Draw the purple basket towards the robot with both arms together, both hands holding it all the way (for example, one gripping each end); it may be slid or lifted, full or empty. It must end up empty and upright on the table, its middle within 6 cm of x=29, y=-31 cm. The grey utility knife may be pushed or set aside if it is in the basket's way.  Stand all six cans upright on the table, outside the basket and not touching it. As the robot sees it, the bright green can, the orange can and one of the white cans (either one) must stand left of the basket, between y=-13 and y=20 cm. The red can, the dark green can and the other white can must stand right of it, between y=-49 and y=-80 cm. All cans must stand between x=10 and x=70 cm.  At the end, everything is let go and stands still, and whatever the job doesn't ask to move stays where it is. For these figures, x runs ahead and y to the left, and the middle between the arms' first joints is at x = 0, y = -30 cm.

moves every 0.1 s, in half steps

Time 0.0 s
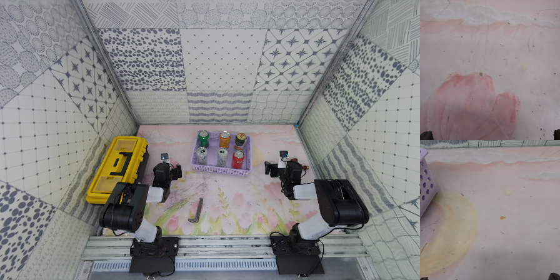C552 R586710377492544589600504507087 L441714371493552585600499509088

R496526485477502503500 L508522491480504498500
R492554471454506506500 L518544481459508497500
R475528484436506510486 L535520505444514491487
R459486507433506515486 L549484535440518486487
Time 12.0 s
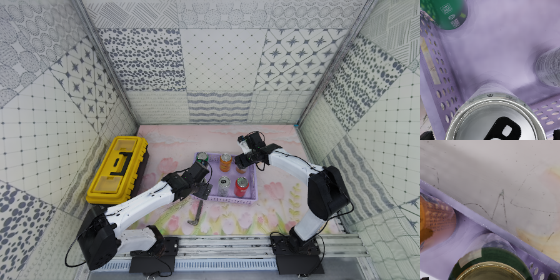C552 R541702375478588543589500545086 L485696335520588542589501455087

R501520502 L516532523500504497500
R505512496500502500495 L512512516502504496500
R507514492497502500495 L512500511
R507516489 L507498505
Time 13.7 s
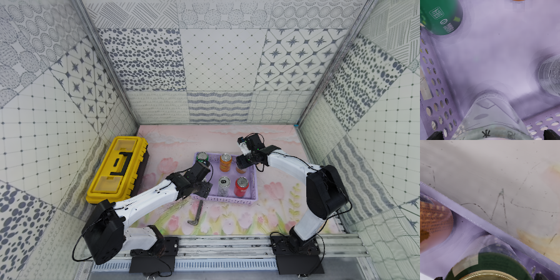C552 R541705375478587543589500545065 L486701337521588542589501454072

R500498500498500501460
hold
R500460500504502502490 L500496500500500500460
R498424501508502504490 L500496500500500500460
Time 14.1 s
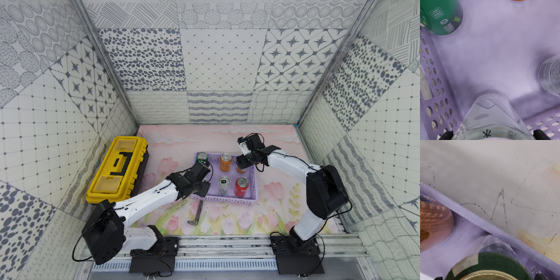C552 R541705375479588543589500545065 L486701337521588542589501454057

R502382493505506503490 L500468503503500498460
R504340492509508505490 L499438506505498496460
R499298508517512509490 L495398507505494496460
R497282518524514511490 L495362509506490495490
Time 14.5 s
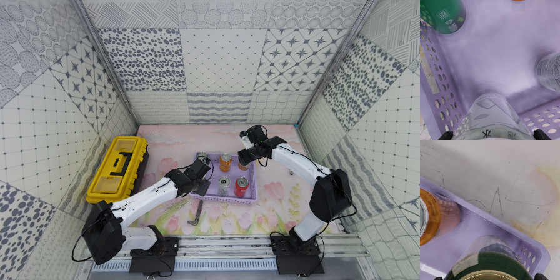C552 R542688374480588542591501542065 L486694337520589540589501454057

R536312523524518511490 L498332514509488493490
R577352520522520508490 L497320515513488490490
R630414525519526505490 L457350519513484490490
R665448540521532504490 L418390522512482493490
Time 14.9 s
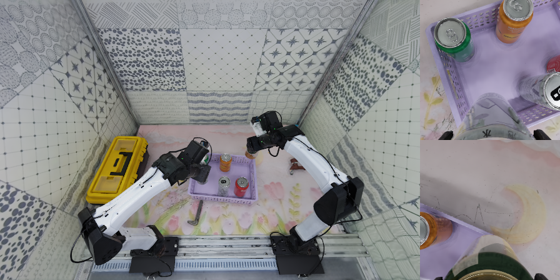C552 R554672378484585550596501529065 L485668342524585547591498458057

R656496545522532503490 L368452534510474497490
R632534543522528503490 L343480543514472499490
R582576539518518503490 L354522548517472496490
R546594538518510503490 L374562547517474499490
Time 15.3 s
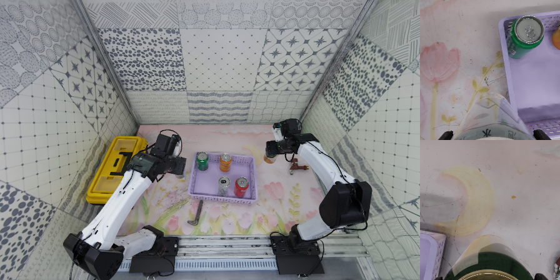C552 R579687378496588548600499510065 L458669347511585552598500480057

R514576537521502504490 L424596540513484497490
R501556540522498503490 L459606538515490496490
R495526548524496504490 L489592534516498495490
R495508548524496504490 L502574534518502493490
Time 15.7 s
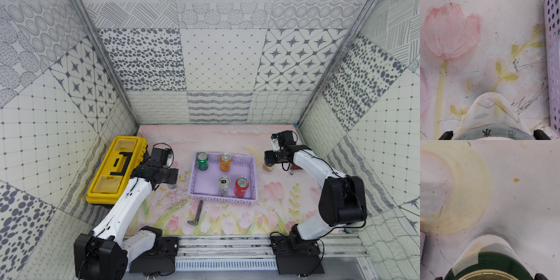C552 R580702377496589546600500509065 L448693345505589545599501487057

R495496542520496502490 L506536539521502494490
R498492532517496502490 L508514539522500495490
R499500518508496501490 L507502535519500495490
R499512506502496499490 L506502526515500496490
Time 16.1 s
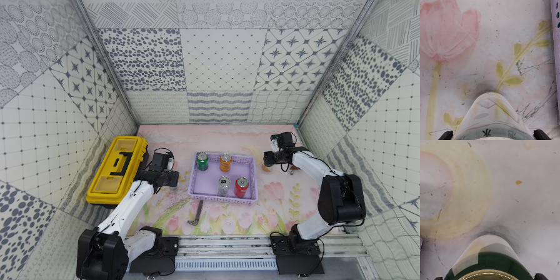C552 R580705377496588547600500509065 L448699346506588547599501486057

R499508508503498500523 L504510512506500498490
R500500513504498499523 L503518500499500498490
R500498513506498501520 L502512503500500500531
R499500508 L502504506503500498531
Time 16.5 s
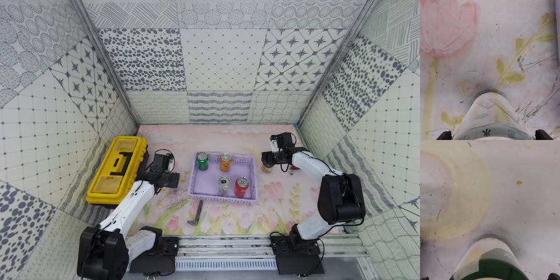C552 R580705378496588548600500509086 L448701346506589545599501486073

R501500507 L503498508506500498527
R499502506 L504500505
R501502504 L501502502
R500504503
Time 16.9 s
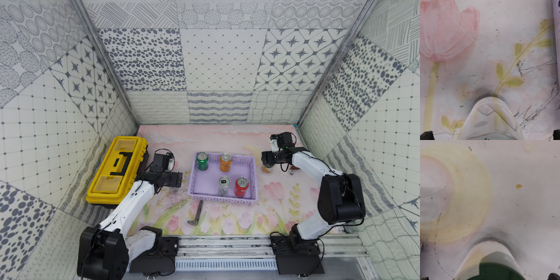C552 R579705379495587549600500509086 L448701347506588547599501486087

R500504500 L502504499
R500504500 L500506497
R499504498 L500506497
R500504497 L500504497
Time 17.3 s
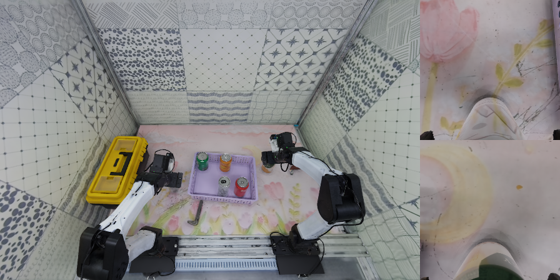C552 R579705379495587549600500510086 L449701347506588548599500486087

hold
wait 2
R504494479493500498500 L495496478491500502500
R506486459486502498500 L492490458484500502500
R498446440492498499500 L490452446488498502500
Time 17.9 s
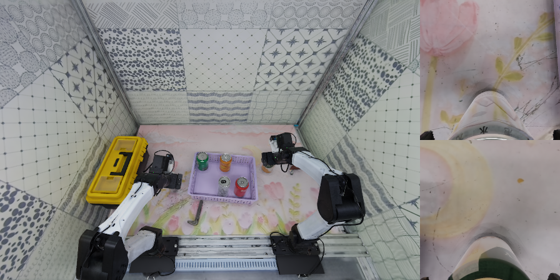C552 R580706376495589545599500510086 L448701344506589545599500486087

R490400429500494500500 L489412448496494501500
R451390413508478501500 L508388478507496499500
R418408397508462501500 L526392500509496498500
R383450379503448500500 L561438531500502500500
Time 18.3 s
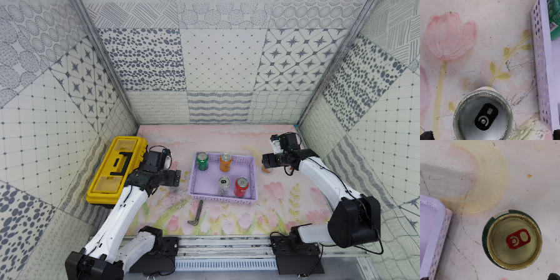C552 R572691365489586550598500521086 L451683342509585551599499485087

R372488365496444498500 L583474556494506502500
R373506363493442498500 L603498584492506503500
R375504369496444498500 L612502602497506502500
R398502392499454498500 L614502611503504500500
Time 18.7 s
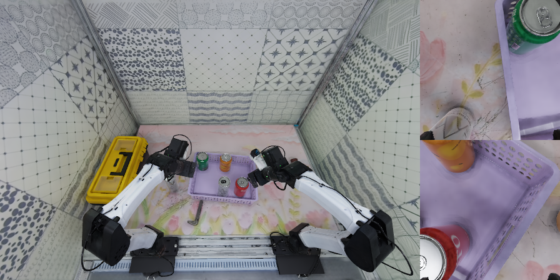C552 R551691347475587542586500550086 L465685352510589544597500478087

R422502411500464500500 L614502614509504498500
R458500444500480500500 L592510593507502499500
R481496467502492499500 L573516572506502501500
R496490485 L545508546
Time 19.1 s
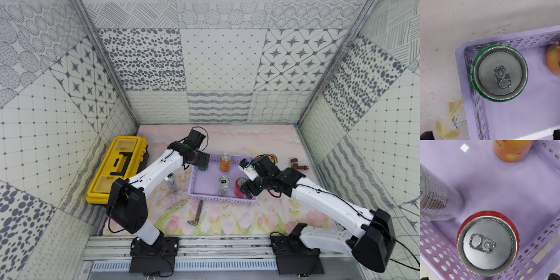C552 R540693336467588535575501566086 L481689367513589544596500473087

R502490493 L529500533
R505488496 L517494522
R505490496 L512492516
R505488496 L510494513
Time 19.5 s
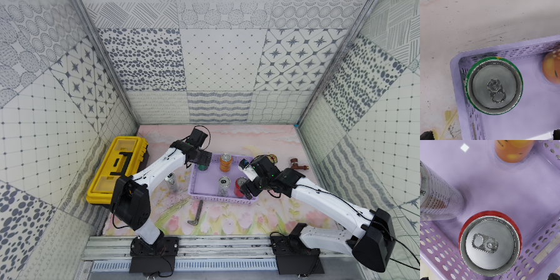C552 R540693335468588535575501566086 L483689369513588545596500473087

R505490496 L509496511
R505490496 L509496511
R505494496 L509496511
R503498498 L507498509
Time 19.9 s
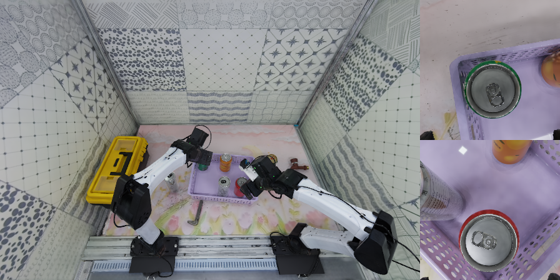C552 R540692335468587537576500565086 L484688370513588546596500473087

L504500505
hold
hold
hold
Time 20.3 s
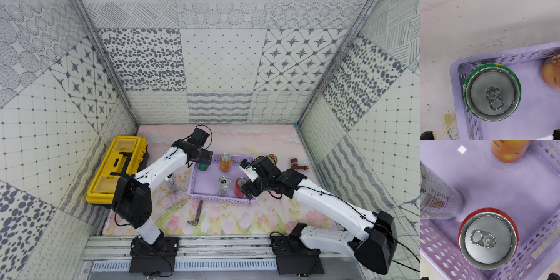C552 R540692335468587537576500565086 L484689370512588546597501474087

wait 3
R490502510504500505500 L505504509502502499500
R481506521506500508500 L511508520505502496500
R472530530506500508500 L512530531
R468554533505500506500 L513550538
R469576532501500502500 L510568538499502498500
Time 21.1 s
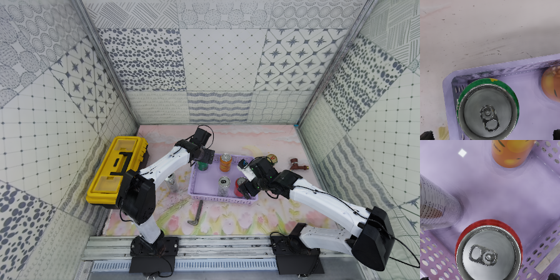C552 R538697337468587538576500565086 L487692374513587548597500474087

R471580531500500500500 L506582533
R474560528501500502500 L499572524494502502500
R479542525502500503500 L494556515
R484520518 L493530508
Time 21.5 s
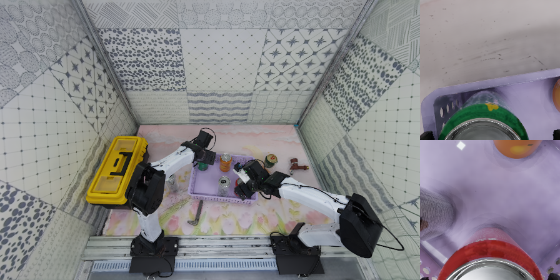C552 R536707340469588536576500565086 L488702378512588546597501475087

R488508514 L492516503
R492506509502498503495 L489514499497502500495
R495508507501498502495 L489516496496502501495
R497508505 L488516494
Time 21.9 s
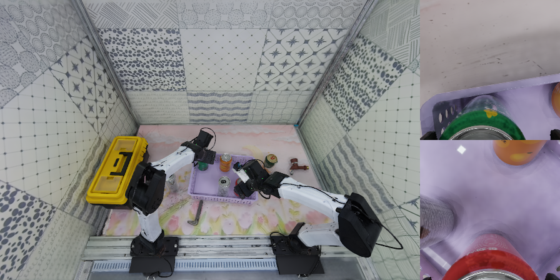C552 R535707341468587537576500565082 L489702379512587547597500475082

R498510504 L488516494
R498508504 L489516493
R500506503 L492512493
R498502501500500500494 L499508496498502501494
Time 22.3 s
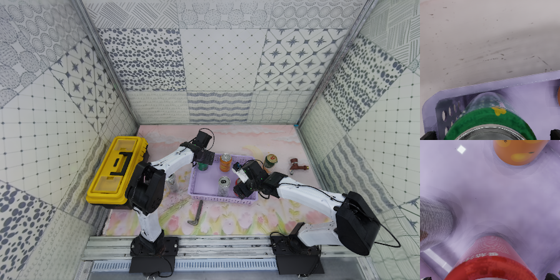C552 R535708341468587537576500565081 L487704379512588546597500474081

R500500500500500500494 L500502497500502500494
hold
hold
hold
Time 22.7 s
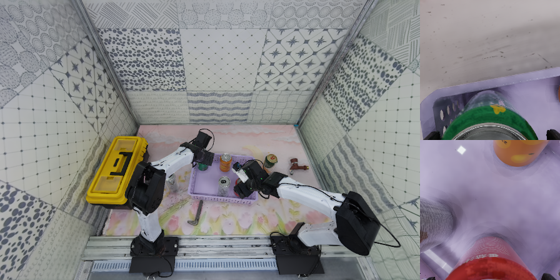C552 R535708341468587537576500565077 L487704378512588545596500473077

L501496502
R502500499500500500460 L500498503500500500460
R500500500500500500460 L500498503500500500460
R500500497498500501460 L501498502500500500460
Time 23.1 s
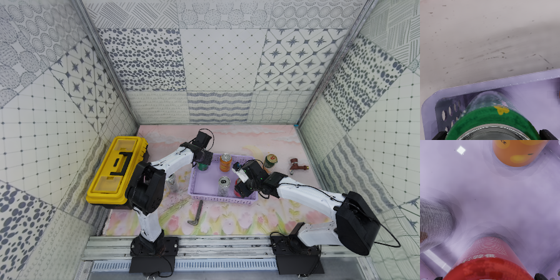C552 R535708341468587538576500565065 L487704378512588545596501473066

R500500497500500500460 L503498500500500500460
R500500497500500500460 L501498502500500500460
R500468500 L500460500503500498490
R502436503502504503490 L498420501508498497490
R504390502502508503490 L495376494506496498490
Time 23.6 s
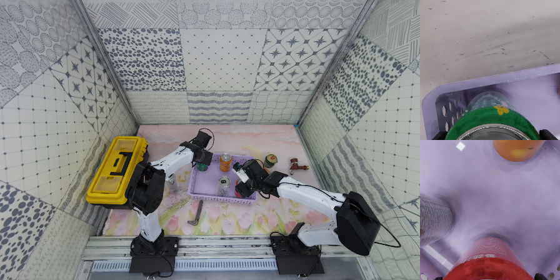C552 R535708340470588536576500565065 L487704378512589544596501473066

R502342506506514508490 L493332491508496497490
R501302520517518515490 L497292502515494496490
R504290525521522519490 L499270508519494492490
R558346525517526512490 L476280512527494489490
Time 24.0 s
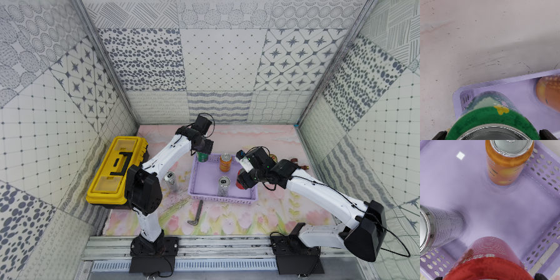C552 R535683342468586540579501561065 L487678380513588546596499474066

R608404524511530507490 L449306507528494488490
R660448537510540503490 L397396503522490493490
R675460547515542503490 L353452505520486497490
R652488550519542505490 L347514507520484499490
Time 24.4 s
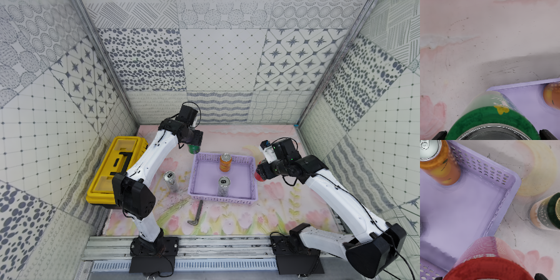C552 R558677348478585547591500541065 L476667381513585550598498478066

R629514553525542506490 L369552512522488498490
R574560541519530505490 L415576519523494497490
R530590538518520506490 L444586526525498496490
R501584533518508506490 L474568531525502496490
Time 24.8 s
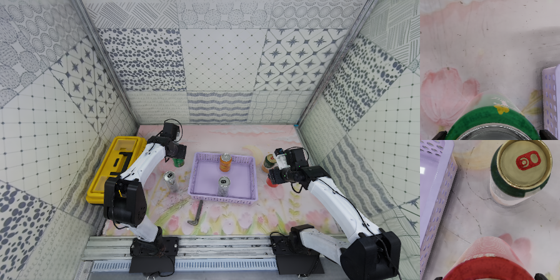C552 R576693348490588547598499521065 L454690376504590544599501488066

R496566537521506507490 L492550535526502494490
R493528546523506507490 L499514544529502495490
R491504550525504506490 L505500545526502494490
R491486546525504506490 L504490537522500495490
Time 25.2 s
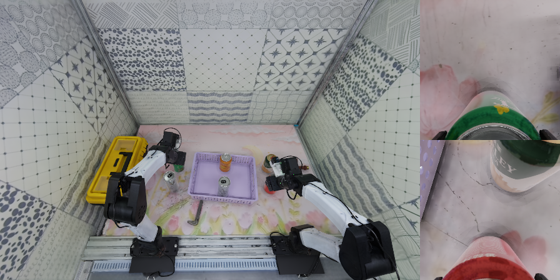C552 R577708347491589545598500521065 L452703376506589545599500487066

R494482538519504505490 L502488529517500496490
R499494518510504503490 L501496514509500498490
R502502506501504502490 L500506503502500499490
R500502503501504502523 L498502504503500500523
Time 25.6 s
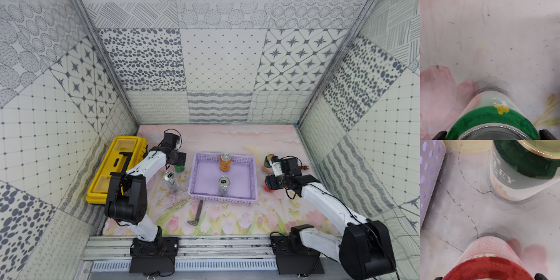C552 R576709348490587548598500521066 L452705376506589545599500487066

R500502503501504502523 L499496506504500499523
R500502503501504502520 L499496506504500499520
R501498504
R499498506
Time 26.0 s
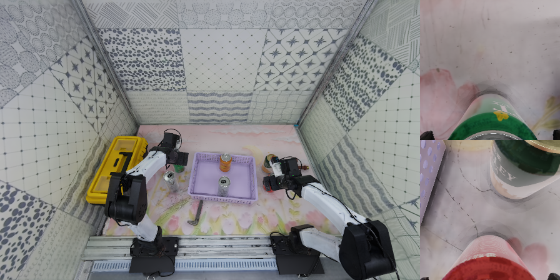C552 R576709348490588547598500520086 L452704377506588546599500487087

R499496506
R501498504
R502498503
hold
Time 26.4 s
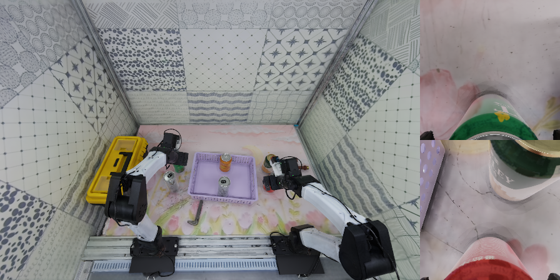C552 R576709348490587548598501519086 L452705377506588546599500487087

hold
hold
hold
R506494475490500497500 L498494484496500501500
R511490450482500497500 L495490471491500502500
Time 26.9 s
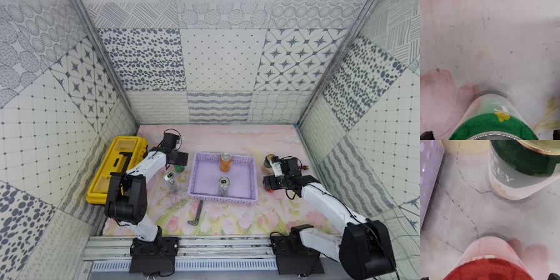C552 R577709347491588546598501519086 L452705376506589546599500487087

R513444439488502497500 L494460457491500502500
R512394442499506498500 L492432445493500501500
R476370457508498501500 L494404454500500500500
R446378464510488500500 L497388467504500499500
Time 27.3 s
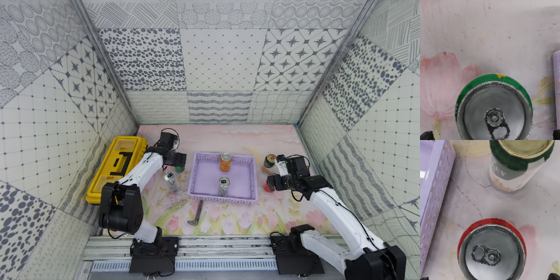C552 R577696342491587549598501517086 L451698370506590544599500487087

R393424462502472499500 L499404483
R366454464496464498500 L502430486503500500500
R346476467495460497500 L502466486
R341484473498460497500 L502484486
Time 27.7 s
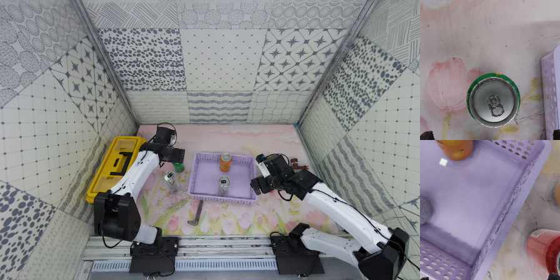C552 R550687336477587543590502545086 L450687369506588547599500487087

R342486478500462497500 L504484492
R341482483504464499500 L505482496
R364478493507472502500 L503480498
R388478497508478504500 L502482499
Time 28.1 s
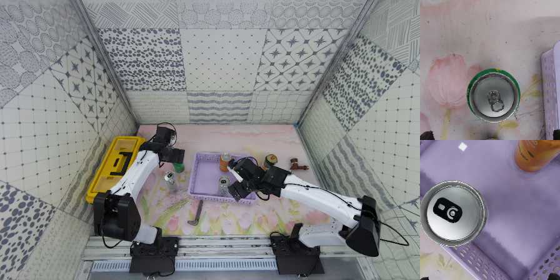C552 R525688331471589535577501563086 L450686368506588546599500487087

R434478504508488504500 L500486500
R459478507505494503500 L503492500
R481480508505498503500
R487482506505498503500
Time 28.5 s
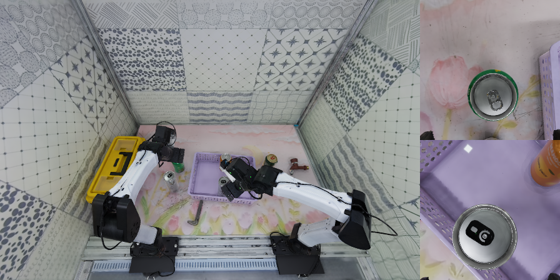C552 R519688331468588535575501566086 L451684368506588547599500486087

R492484503
R492484503
R492486503
R492486503
R494486502
R494488502
R497492502
